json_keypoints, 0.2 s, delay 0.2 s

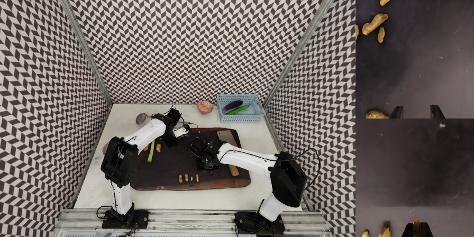R 222 -67 73, 14 -2 -99, 8 -100 3, 8. L 344 99 104, 13 -18 -98, -83 -55 -1, 27. Camera -101 74 865, 63 0 -77, 1 -100 1
{"right": {"points": [205.1, -64.8, 192.1, 220.8, -53.1, 72.8, 223.0, -81.3, 73.7]}, "left": {"points": [328.3, 120.7, 220.7, 324.3, 86.3, 103.4, 363.6, 112.5, 103.9]}}

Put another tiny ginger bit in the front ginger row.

{"right": {"points": [158.9, -58.8, 187.4, 179.2, -48.5, 69.1, 180.1, -68.5, 69.2]}, "left": {"points": [370.3, 106.6, 211.9, 360.1, 71.1, 95.2, 404.9, 87.1, 96.1]}}
